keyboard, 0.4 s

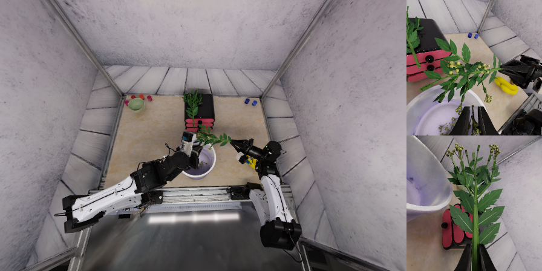R 195 647 253, -89 7 46, 20 -84 51, 7. L 16 576 194, 60 44 67, 80 -35 -49, 8. Camera 900, 6 91 41, 100 -6 0

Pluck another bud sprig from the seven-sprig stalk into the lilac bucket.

R> d1 w1 x7 L> a7 f19 s2 k1 e3 j2 z31
